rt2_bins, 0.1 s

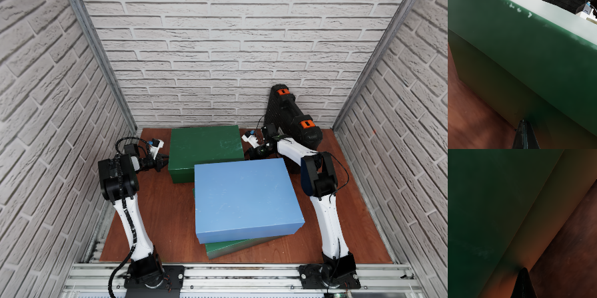R 503 -31 43, 10 75 -66, 57 -58 -58, 0. L 505 326 40, 50 -80 -32, -74 -59 32, 0. Camera -121 73 883, 63 -1 -78, 0 -100 1

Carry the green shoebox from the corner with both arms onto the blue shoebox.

0 128 131 139 131 126 130 255 128 127 134 128 128 128 255
